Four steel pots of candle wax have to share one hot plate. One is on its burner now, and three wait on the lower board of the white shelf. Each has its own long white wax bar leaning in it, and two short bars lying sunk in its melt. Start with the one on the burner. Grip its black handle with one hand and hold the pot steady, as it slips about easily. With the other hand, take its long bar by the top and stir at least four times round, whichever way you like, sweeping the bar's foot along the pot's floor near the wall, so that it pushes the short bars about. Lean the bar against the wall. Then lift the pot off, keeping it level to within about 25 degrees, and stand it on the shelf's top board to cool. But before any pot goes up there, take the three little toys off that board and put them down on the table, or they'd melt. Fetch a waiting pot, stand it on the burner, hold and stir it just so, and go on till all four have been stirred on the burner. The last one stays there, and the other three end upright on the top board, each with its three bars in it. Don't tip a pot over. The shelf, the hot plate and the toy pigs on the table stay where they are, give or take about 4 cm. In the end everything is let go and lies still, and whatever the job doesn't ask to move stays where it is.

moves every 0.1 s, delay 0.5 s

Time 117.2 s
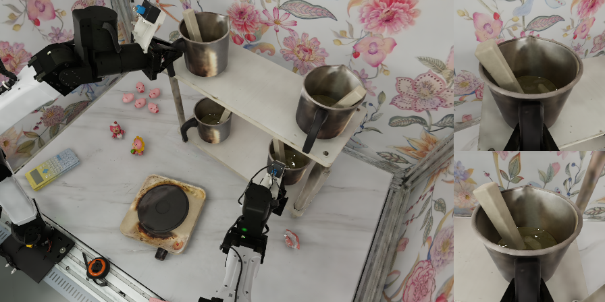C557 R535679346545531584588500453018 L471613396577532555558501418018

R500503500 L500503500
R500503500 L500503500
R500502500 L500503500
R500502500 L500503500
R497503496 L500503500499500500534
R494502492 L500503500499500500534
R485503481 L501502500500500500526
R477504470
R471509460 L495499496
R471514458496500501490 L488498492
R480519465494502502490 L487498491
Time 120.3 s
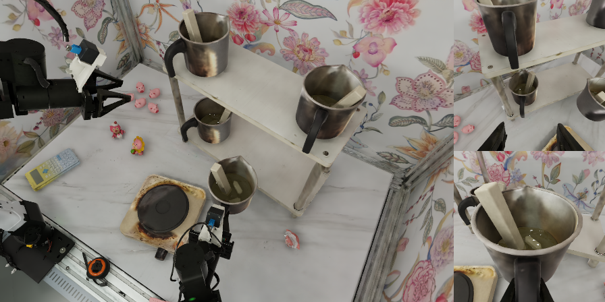C557 R494674319524525594597503475018 L441623368580545540543504410050

R460524499495484497490 L484542468496517513500
R460522499496483497490 L483542467495517513500
R460521500496483496490 L483542466495517513500
R460520500496483496490 L483542466495518513500
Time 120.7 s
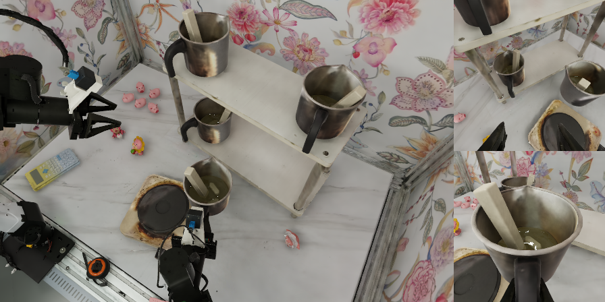C557 R481677319508528596600502491018 L436632358579555527530505405050

R464521500497485497490 L487545467495517515500
R468521500498487497490 L491547468495517517500
R475517500499490498490 L494544472495515516500
R484518499499493498490 L502542483496511516500
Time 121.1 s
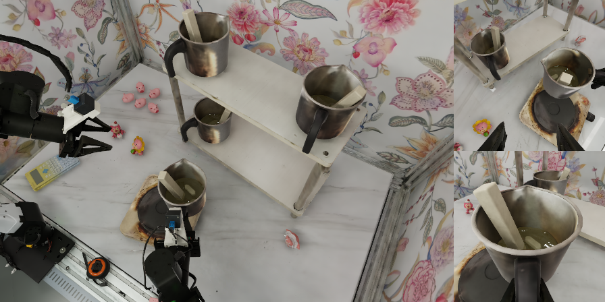C557 R468679319492529595600502507018 L430643350575564515516504401050

R492518498499496498490 L508539491497507516500
R497520498499498498490 L512535497498505515500
R500523497498498497490 L511530500499503513500
R501525495497498497490 L509526502500502511500
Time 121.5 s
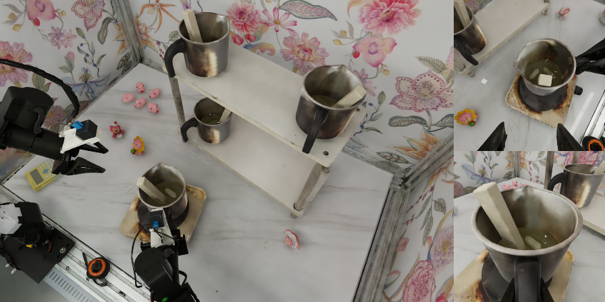C557 R458683319480531593598501521018 L427654341568574502501502400050

R501523495497498496490 L505517501501501507500
R502522495497499497490 L505514502501501506500
R502522496497499496490 L506513503500500506500
R502523495496499496490 L508514504500500506500
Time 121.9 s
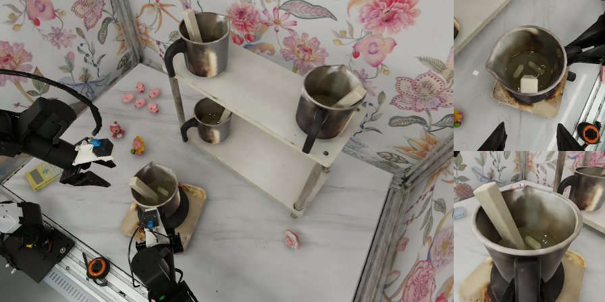C557 R455684320477529593597502523018 L430663338557582495494498400050

R502524495496499496490 L509512504500500505500
R503525495496499496490 L509509504500500504500
R503525495496499496490 L509507504501500503500
R503523494496499496490 L508504503
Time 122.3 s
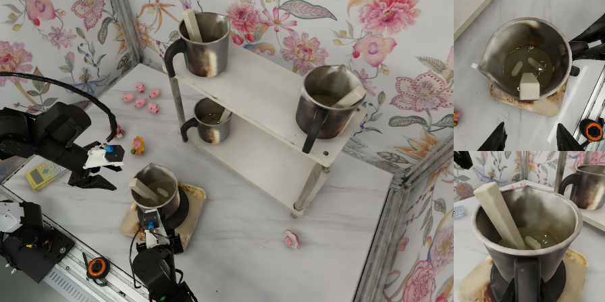C557 R455685320477528593597502524018 L431666338552585495493499400050

R503521494496499496490 L507502502
R503519494496499496490 L506501502
R503520495496499496490 L505501502
R503520494496499496490 L505501502
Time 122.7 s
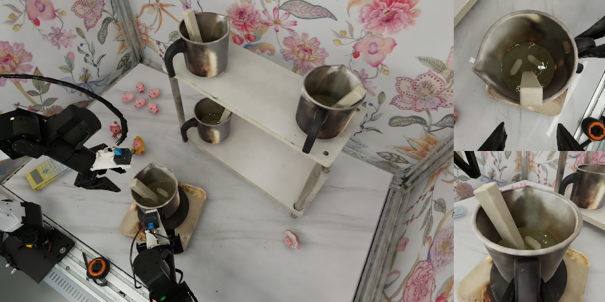C557 R455686321477528593597502524018 L433670339548588495493498400050

R503518495496499496490 L505501502
R502513496497499497490 L504501502
R500505499 L502501501
hold
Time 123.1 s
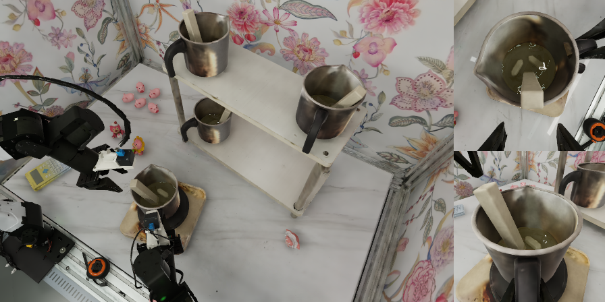C557 R455687320477528593597502524018 L433670339547588495493499400050

hold
hold
hold
L504505497500499500500
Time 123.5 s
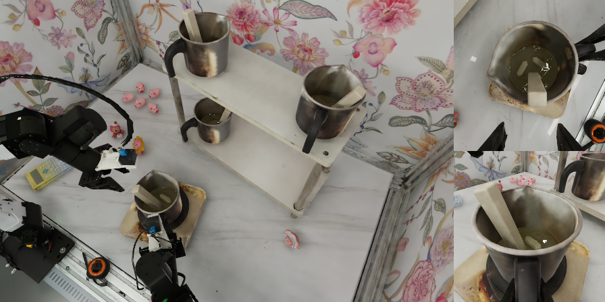C557 R456691319477532592597500525018 L434670339547588495493499400050

L507509494501497500500
L511517494501497500493
L510524496500497501493
L508526500500496502500
L507523501500497501500
L506518500
L503515500
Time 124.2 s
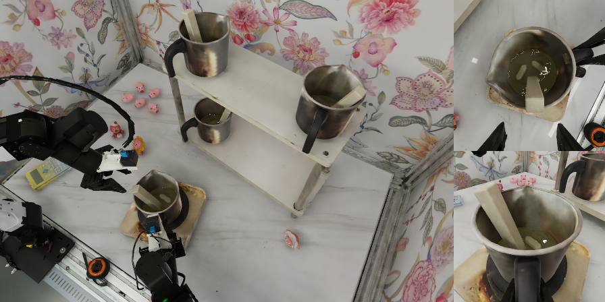C557 R456691319477532592597500525018 L437670337549587497493500400048

L502515500
L502515501
L501517500
L501518500
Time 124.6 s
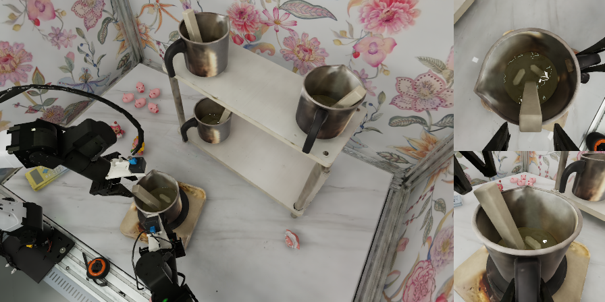C557 R456691319477532592597500525018 L439676337548587498495500400044

L500517499
L498514499
L497511499
L496510499
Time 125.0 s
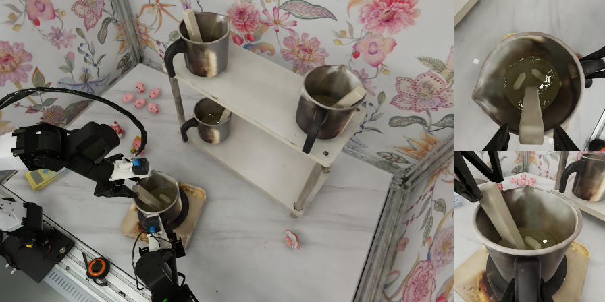C557 R456691319477532592597500525018 L441677337550587499496501400044

L496510499500499503500
L495511499500499503500
L496509500
L497506500
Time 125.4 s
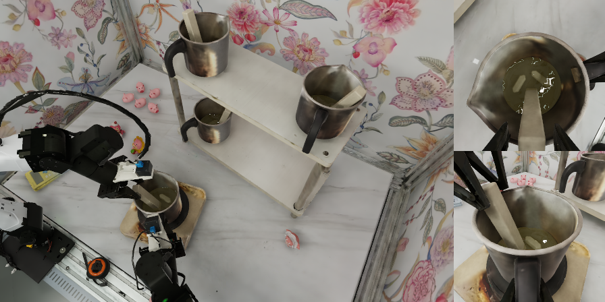C557 R456691319477532592597500525018 L442679337550587499496501400044

L498503500
L498503500
L497503500
L497502500
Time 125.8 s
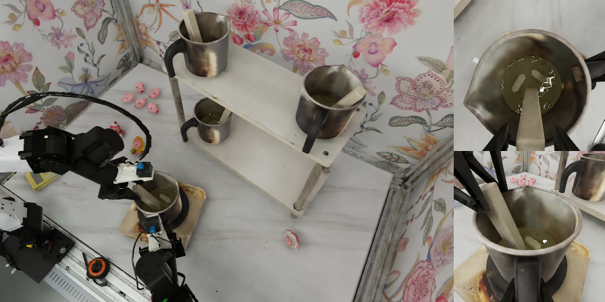C557 R456691319476532592597499525018 L442681337548587499496501400044

L497502499
L497502499
L497502499
L497502500
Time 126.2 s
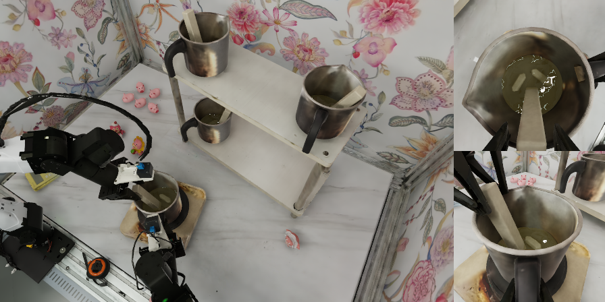C557 R456691319476532592597499525018 L442681337549587499497501400044

L497502499
L497502499
L498502499499500501460
L498502499499500501460
L500500499499500500478
L500500499499500500479
L500500499500500500479
L502499500499500504490
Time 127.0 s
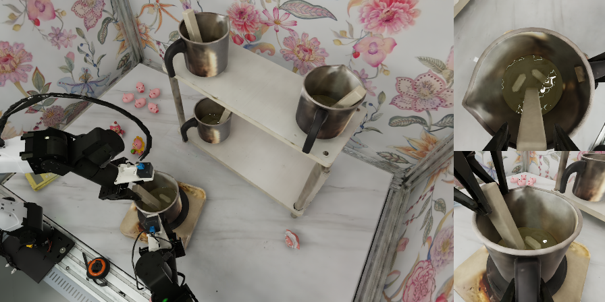C557 R456691319476532592597499525018 L441682337548588499497501400023

L505498500498500509490
L508497502497499516490
L509496502497499520490
L506496502497499520490
L503496501498499518490
L502497490499499512490
L504496478500499507490
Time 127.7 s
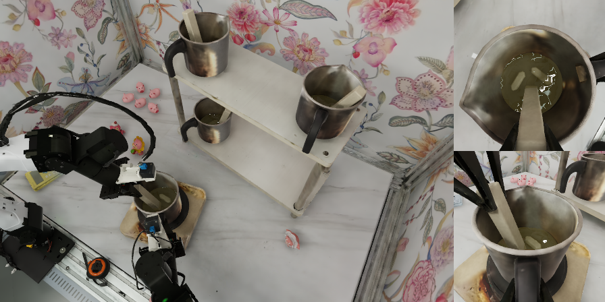C557 R456691319476532592597499525018 L443681337541591497497499400023

L513497474500498503490
L524497478500496501490
L534497494500494499490
L540497506500494498490
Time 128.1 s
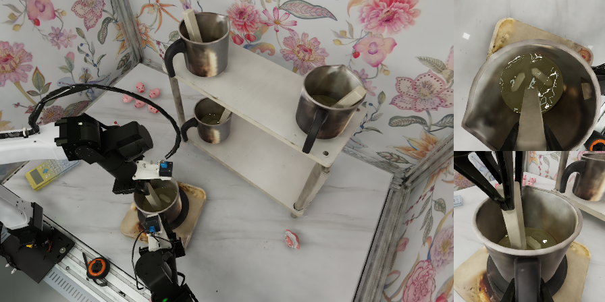C557 R456691319476532592597500525018 L447681338525597495497495400023

L539497521500494497490
L537497530500495496490
L519497538501498496490
L504496542501501496490
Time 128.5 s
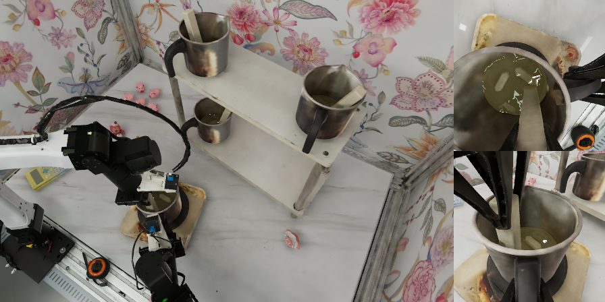C557 R456691319476532592597500525018 L451681330519598495498495400023

L488496538503509496490
L479495531503515496490
L470495511503520496490
L465495499504522497490
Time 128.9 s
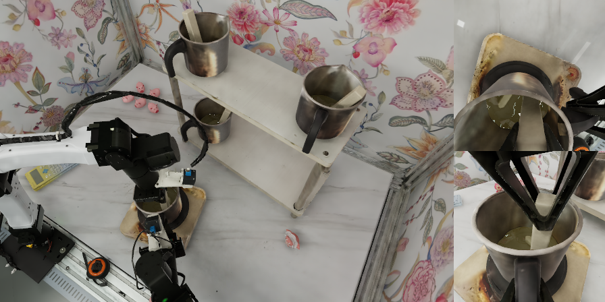C557 R456691319477532592597500525018 L459681335519598493503492400023

L469495484504523498490
L476495474503522498490
L494495468502522497490
L508496463501522497490
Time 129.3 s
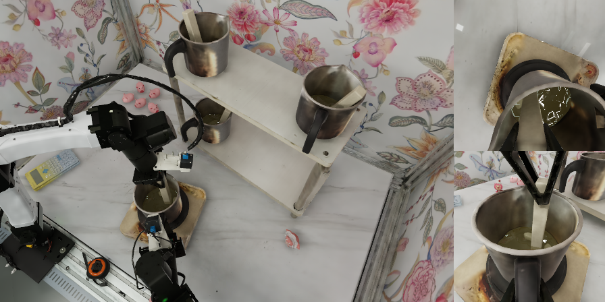C557 R456691319477532592597500525018 L454681344521597490495491401023

L522496469500522497490
L531496478500521496490
L539496491499518496490
L543497499498516496490
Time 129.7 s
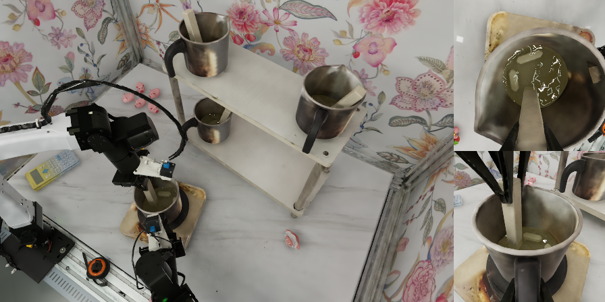C557 R456691319477532592597500525018 L445681338519598489475494403023

L539497513498512496490
L533497524499508496490
L516496533499505496490
L503496540500503496490
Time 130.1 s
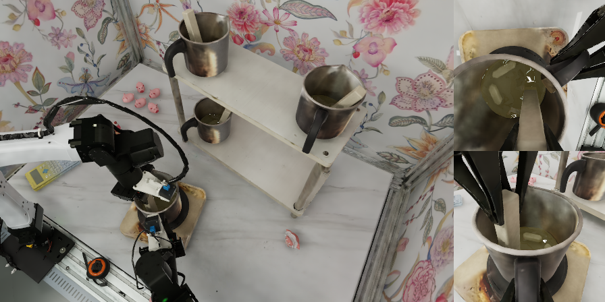C557 R456691319476532592597500525018 L451682331515598487456495410023

L489495536502503495490
L479495530503503496490
L471495512503503496490
L465494502504503497490
